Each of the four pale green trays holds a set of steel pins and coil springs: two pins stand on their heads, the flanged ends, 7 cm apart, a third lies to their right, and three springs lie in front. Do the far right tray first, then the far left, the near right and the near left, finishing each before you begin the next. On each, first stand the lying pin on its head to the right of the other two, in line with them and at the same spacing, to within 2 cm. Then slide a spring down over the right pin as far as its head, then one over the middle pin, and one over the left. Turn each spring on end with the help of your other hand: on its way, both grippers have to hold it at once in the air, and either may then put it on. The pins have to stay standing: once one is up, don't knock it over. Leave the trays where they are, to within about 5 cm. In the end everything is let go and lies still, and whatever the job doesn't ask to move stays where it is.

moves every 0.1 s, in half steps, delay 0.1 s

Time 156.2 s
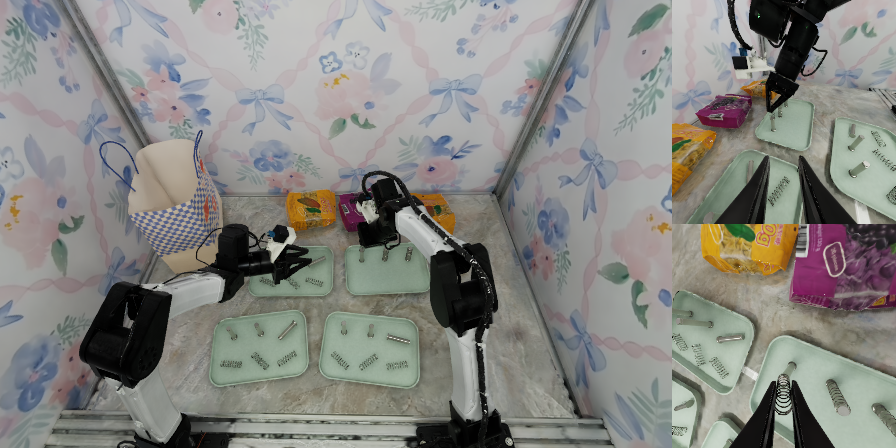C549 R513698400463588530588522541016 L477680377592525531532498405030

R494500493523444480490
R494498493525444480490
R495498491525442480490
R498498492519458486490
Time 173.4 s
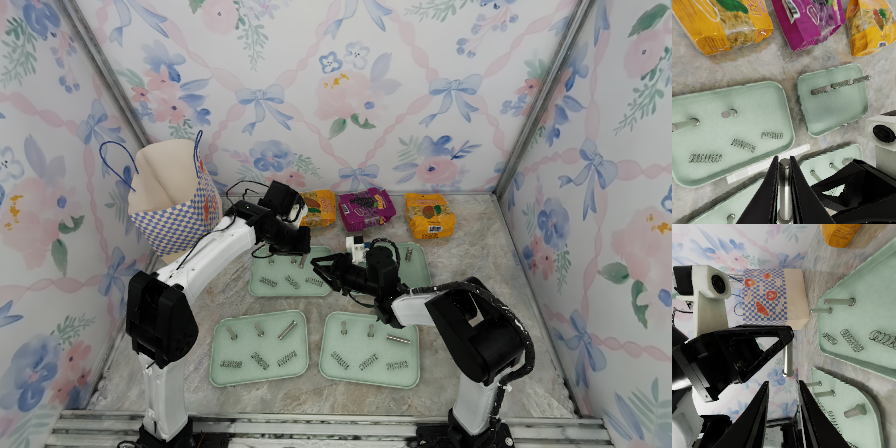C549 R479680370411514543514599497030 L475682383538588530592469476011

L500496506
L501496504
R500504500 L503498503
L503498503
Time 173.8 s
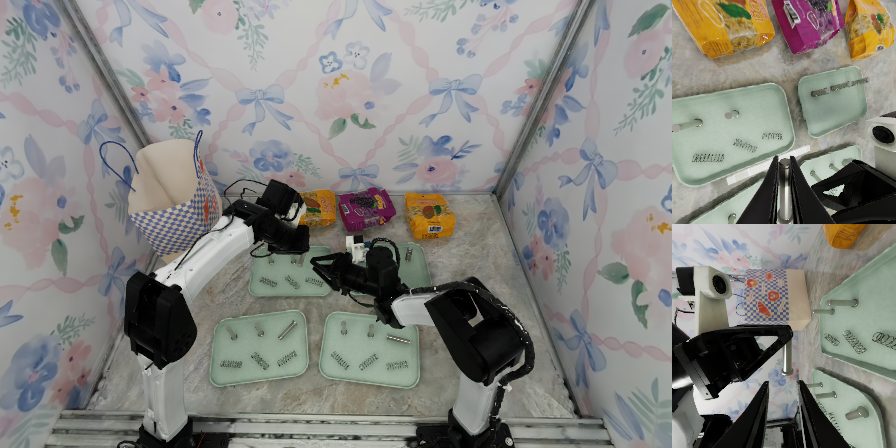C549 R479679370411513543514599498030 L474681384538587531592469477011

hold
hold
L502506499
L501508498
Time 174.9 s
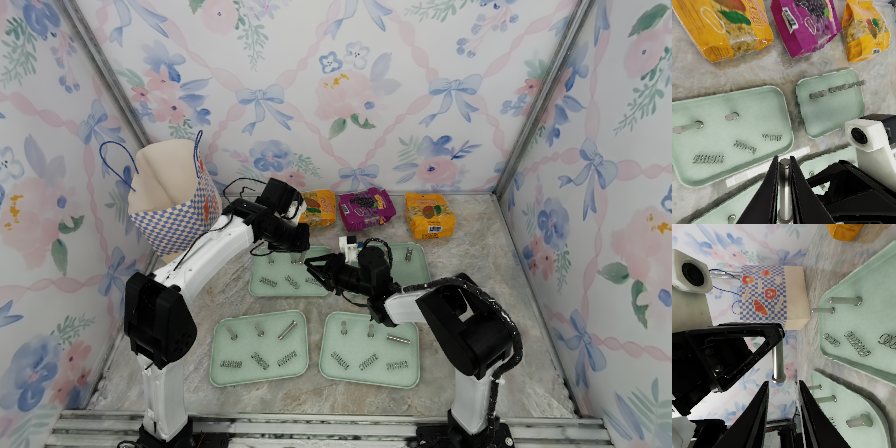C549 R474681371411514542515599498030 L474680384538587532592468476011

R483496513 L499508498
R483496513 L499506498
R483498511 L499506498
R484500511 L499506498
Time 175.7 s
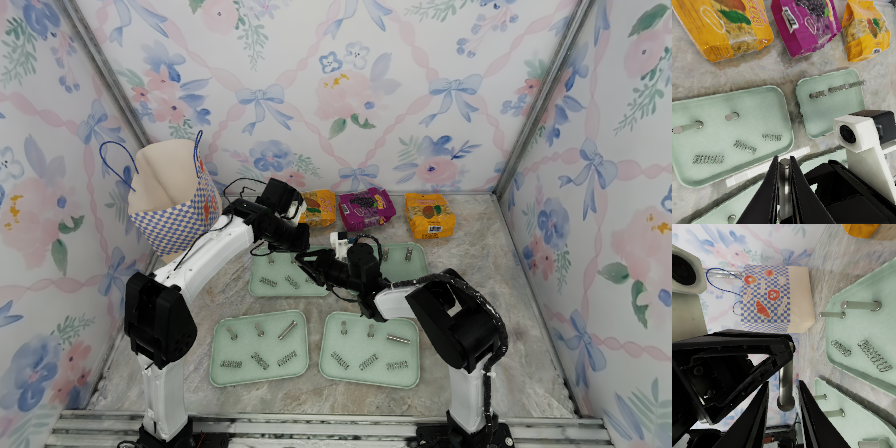C549 R469680374411512543514599500030 L474680384538587532592468476011

R499508502495502497500 L499504498
R501506502
R501506502
R500504500
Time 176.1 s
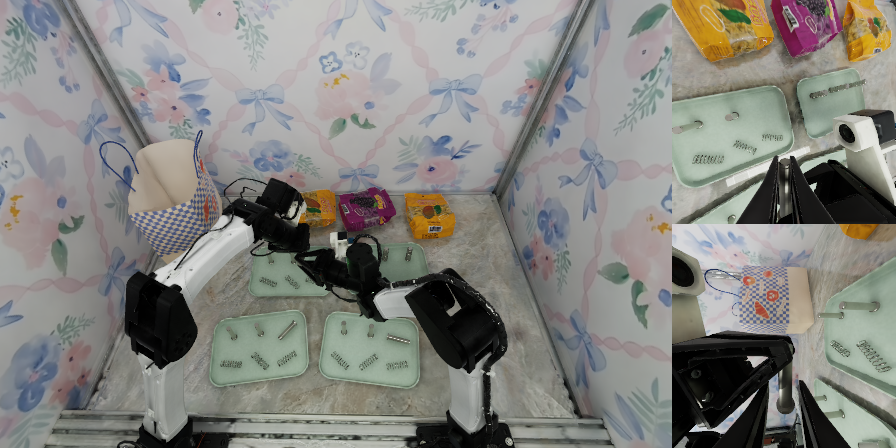C549 R469681374411514544515599499030 L474681384538587532592468476011

hold
hold
hold
hold
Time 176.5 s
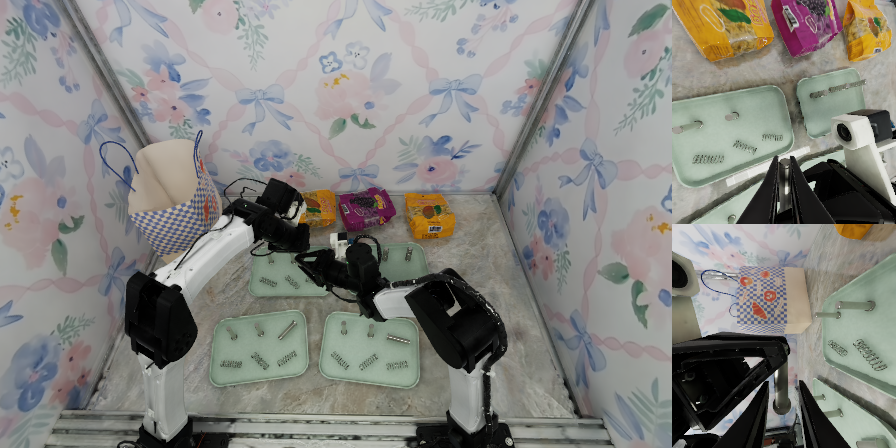C549 R469681374411515544516599498030 L474681384538587532592469476011

hold
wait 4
R500498500501500502469
R500496500501500502469
R500496500501500502484
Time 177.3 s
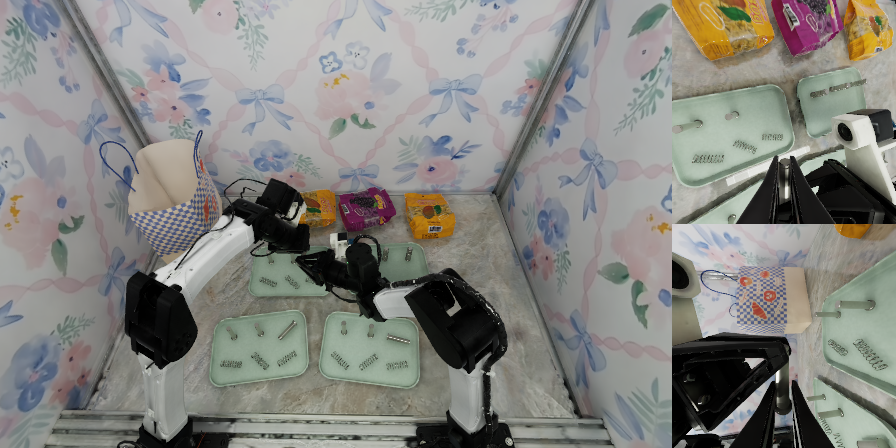C549 R469681374411515544515599498016 L474681384538587532592469477011

R500498500501500502484
R500498500501500502484
L500500500500500500522
L500500500502500499522
L500500500502500499518
hold
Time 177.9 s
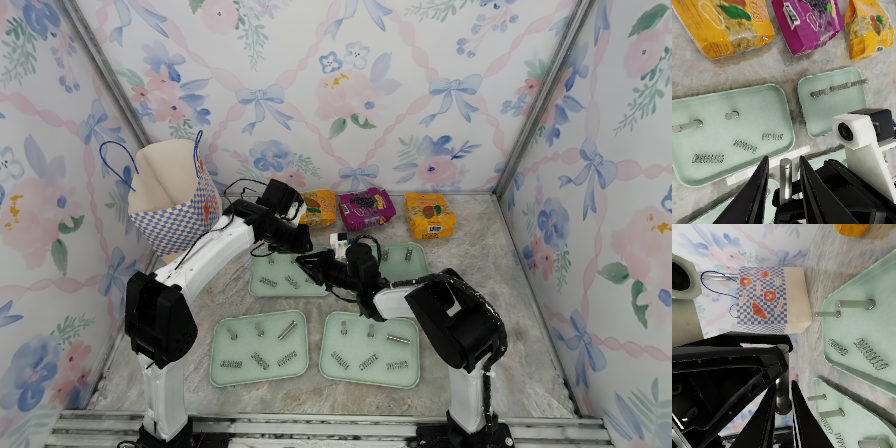C549 R469681374411515544515599497016 L474682384537587531592469477032

L501490504
L501490504
R500498500540494480490 L499480502
R500500500576490462490 L496468499
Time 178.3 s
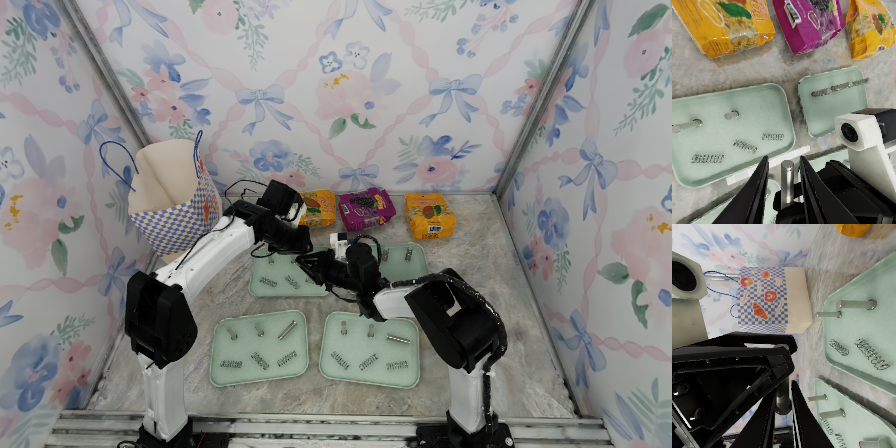C549 R469681374411514544515599498016 L474682384538587531592469477032

R500500500609486446490 L489458491
R500500500620484441490 L487448483
R500502500594488451490 L487450483
R500504500590488452490 L485448479
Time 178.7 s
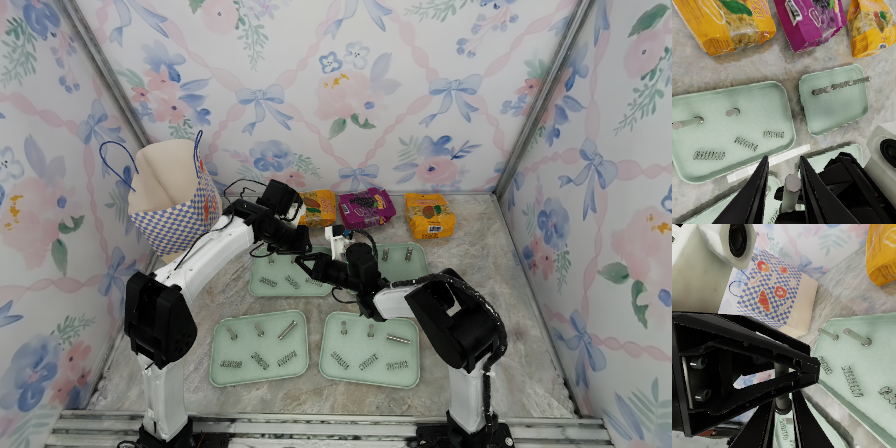C549 R469680375411513544533584542016 L474681383537588530592469477032

R500506500585488456490 L483448478
R500506500581488457490 L482456476
R500506500563492466490 L485468477
R502506499564492464490 L485480477
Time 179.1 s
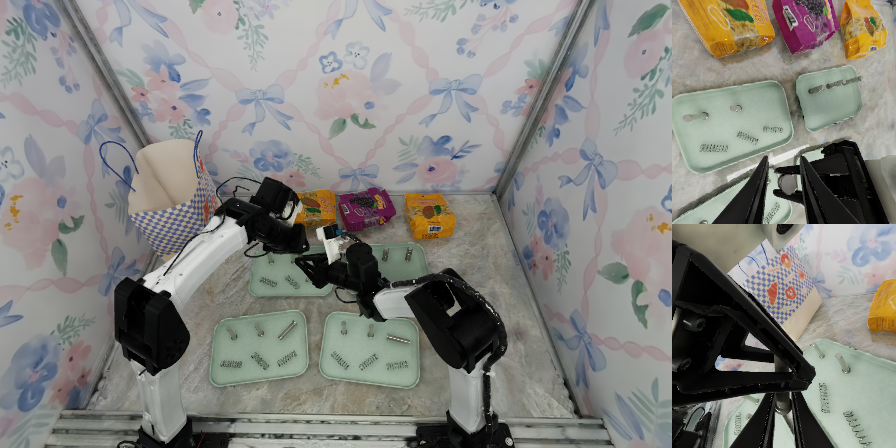C549 R469680375411513544544554572016 L472676381538587532592469477032

R500506500572490462490 L485484477
R500506500581488457490 L487484477
R502506499563492466490 L489476484
R502504499539494478490 L492480486
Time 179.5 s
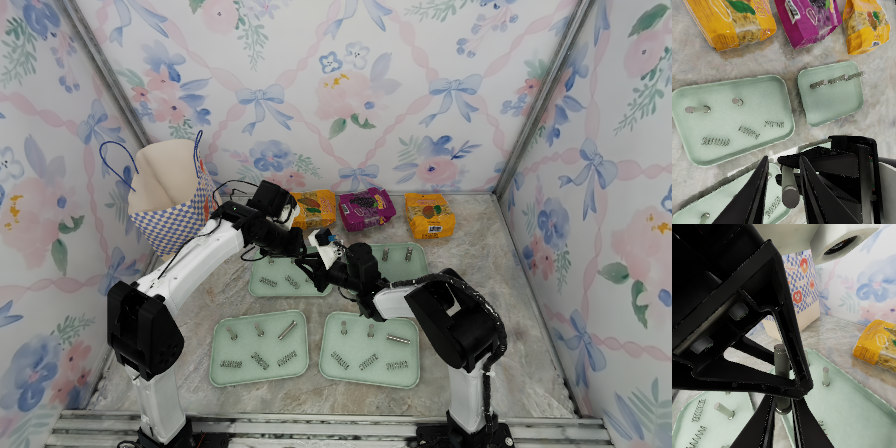C549 R469680375411513544546519587016 L471677378537587531592469477032

R502504499521498487490 L492484488
R500504500510498493490 L495484489
R502506499505498494490 L495486491
R502506499 L495486491
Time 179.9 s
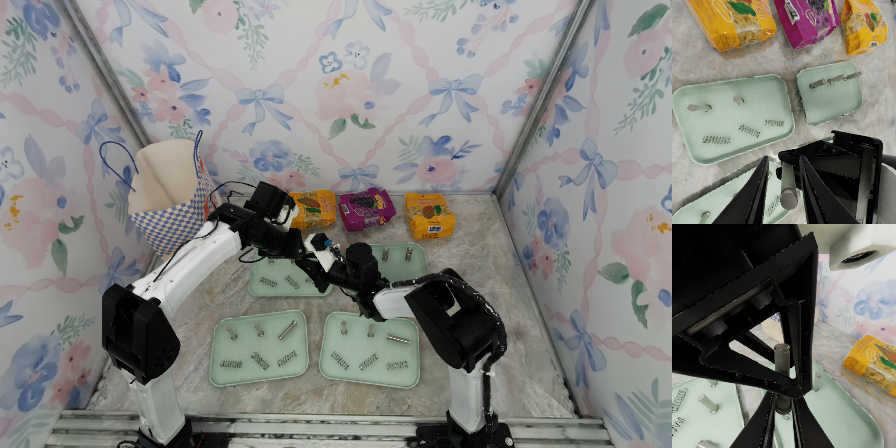C549 R469680375411513544545505589016 L470676377537587532592469477032

R502506499 L495486491
R502504501 L496486493
R502504501 L496486493
R502504501 L496488495
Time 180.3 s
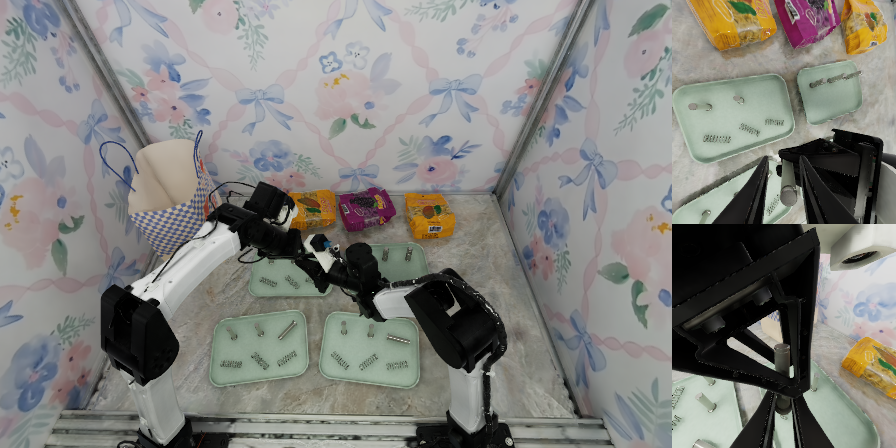C549 R469680375411513544545503589016 L470676377537587532592469477032

R502504501 L497492497
R501502502
R500500500
hold
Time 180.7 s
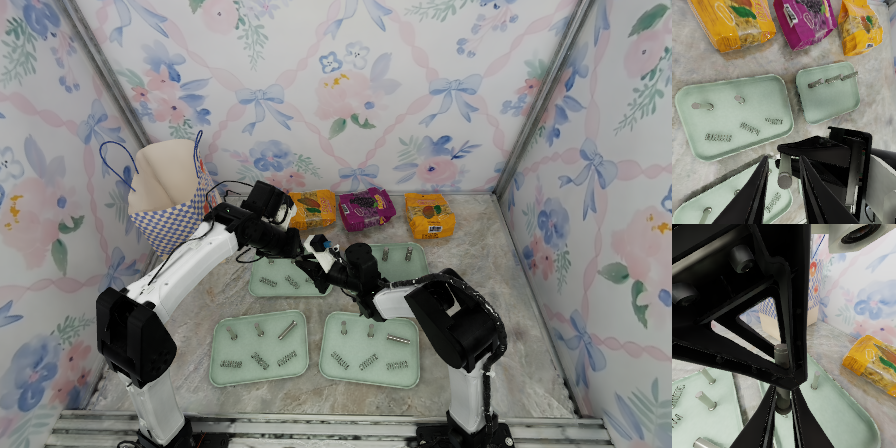C549 R469681375411514544545504589016 L470674376538587533592469477032

hold
R498496501
R498496501
R498496501 L501502502498500501467
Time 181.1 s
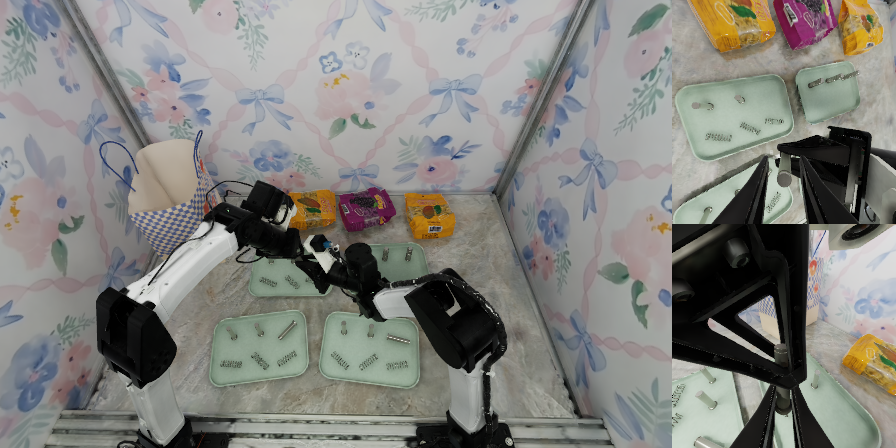C549 R469681375411515544545504589016 L470674376538587533592469476032

L501502502498500501467
L501502502500500500487
L501502502500500500489
L501502502500500500489
L501502502500500500489
R503498497500500500515
R505498496500500500515
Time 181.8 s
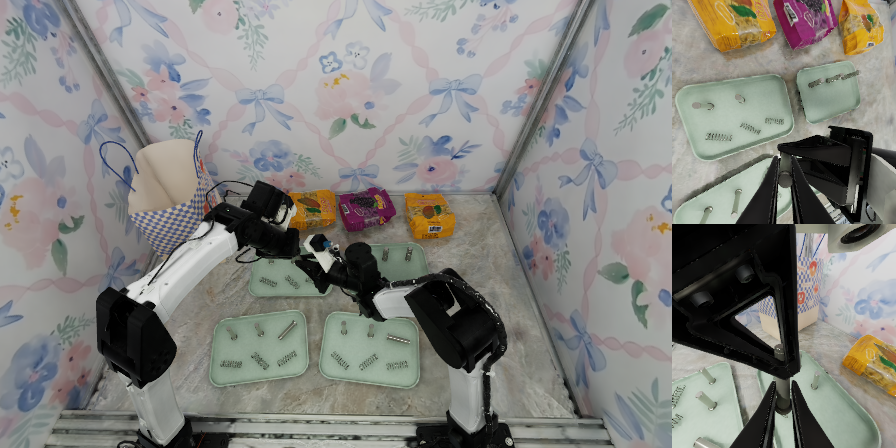C549 R469681375411515544545504589016 L470674376538587532592469476012

R529500485500500500513
R553502474499500498500
R578504462498500492500 L510506518503504503490
R590500458498500488500 L516510533507510508490
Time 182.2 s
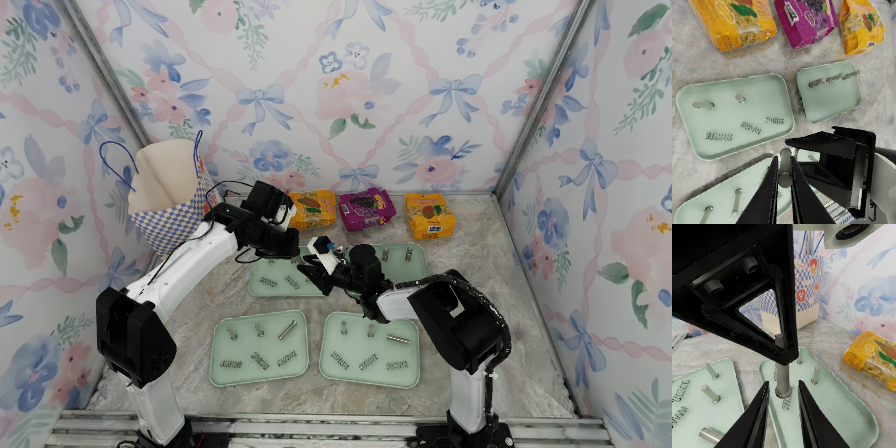C549 R473682373411516543545505589030 L469674376537587532592469476012

R578498460500498485500 L519512542509512510490
R563512460497498482500 L525518555510512514490
R552528459492496480500 L528520567511512516490
R549538460487496477500 L533520574513512515490
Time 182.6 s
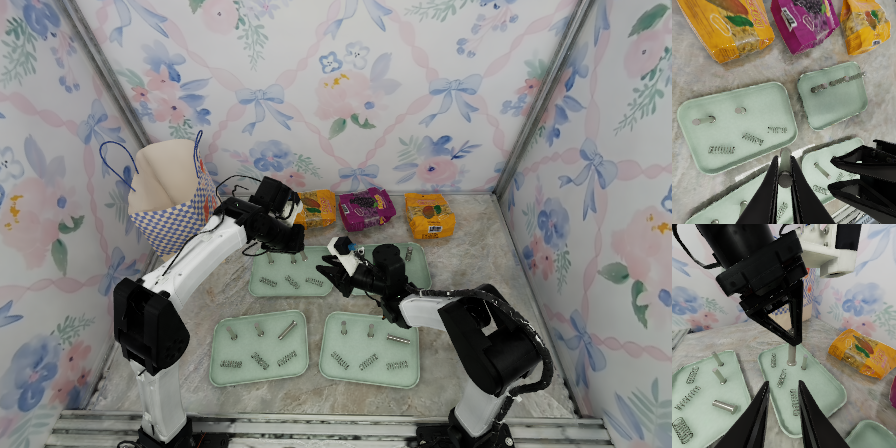C549 R484678369412517545546501589030 L472677383535587533592474471012

R536536468488498481500 L531538568511514516490
R524534474492498486500 L530552558509514516490
R512534478491498490500 L529556554509514516490
R511534480491498492500 L524564537511514516490
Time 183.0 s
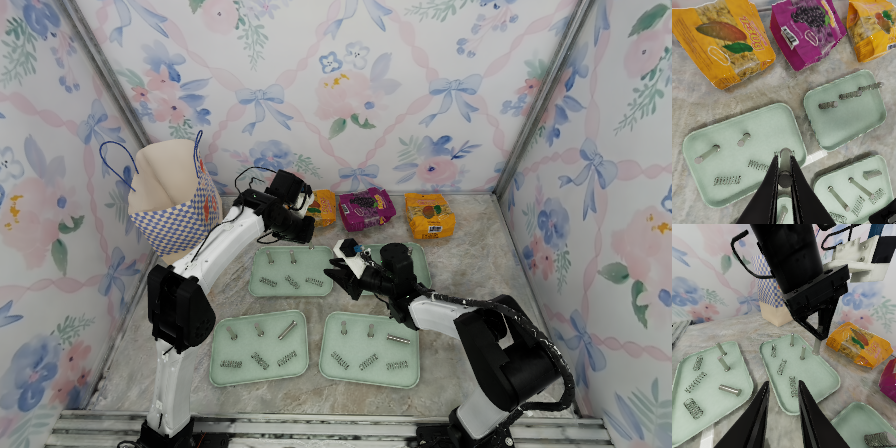C549 R488678367413523544545500589030 L476683395532588536592481465012

R509528483494498493500 L519564521512514513490
R510526484494498493500 L516556512512512511490
R509520487496500495500 L516548512513510509490
R505508494 L517530516514508504490
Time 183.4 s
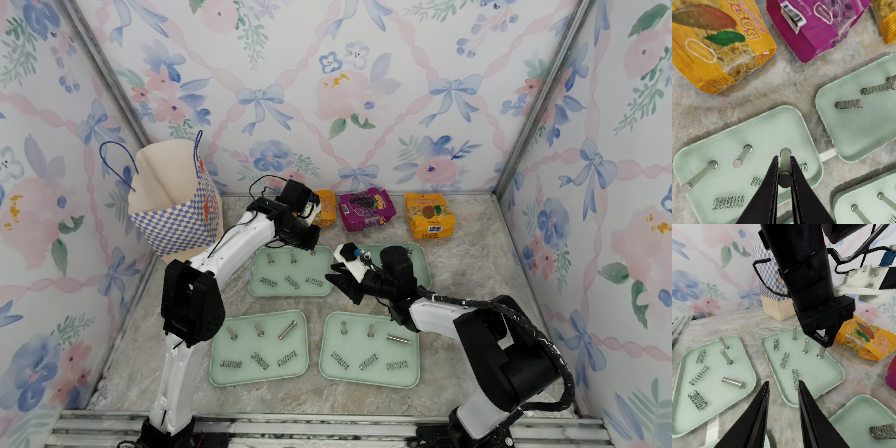C549 R489682365413527542544502590030 L476694397527590535591489459012

L517530514514508504490
L516524512512508505490
L515522508512508505490
L514520506512508505490
